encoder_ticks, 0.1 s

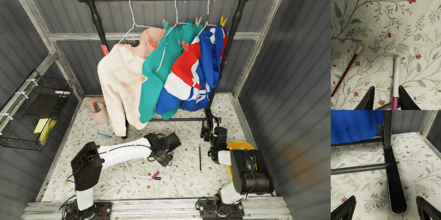R joints -2 88 24 39 4 5, 390 -323 84, 90 -8 -43, -12 -99 -5, 92. L joints -62 111 85 -52 -9 -18, 222 -41 77, 23 -10 -97, -67 -74 -9, 33. Camera -125 -58 889, 64 0 -77, -2 -100 -1
2024,3052,2318,2492,2092,2100,92,1348,3305,3014,1451,1945,1848,33

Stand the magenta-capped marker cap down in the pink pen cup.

2024,3052,2318,2492,2092,2100,92,1359,3370,3071,1459,2010,1868,34
